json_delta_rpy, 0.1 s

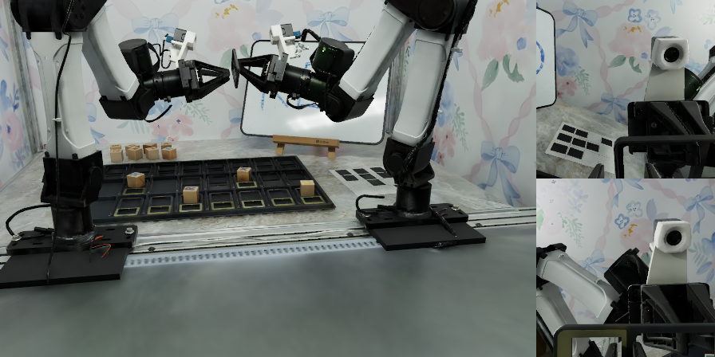R 208 -5 286, 17 95 27, 89 -3 -46, 11. L 257 29 261, 3 -99 14, -90 4 43, 27. Camera -756 90 373, 93 -15 -32, -16 -99 0

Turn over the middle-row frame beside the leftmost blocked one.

{"right": {"grip": 0.00}, "left": {"position": {"x": -0.4, "y": 0.1, "z": 0.0}, "grip": 0.29}}
